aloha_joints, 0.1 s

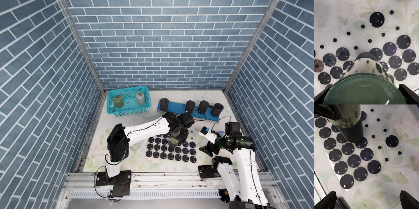R joints -14 33 38 -76 -33 -60, 127 -239 148, 37 47 -80, 79 -62 0, 85. L joints -67 109 99 -63 -10 -31, 191 -75 157, 26 -17 -95, -58 -81 -1, 89. Camera -154 53 883, 63 -3 -78, -6 -100 -1
[-1.174, 1.909, 1.722, -1.104, -0.167, -0.532, 0.99, -0.244, 0.584, 0.660, -1.319, -0.581, -1.047, 0.95]

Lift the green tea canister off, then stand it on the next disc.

[-1.174, 1.909, 1.722, -1.104, -0.168, -0.532, 0.74, -0.244, 0.584, 0.660, -1.319, -0.581, -1.047, 0.96]
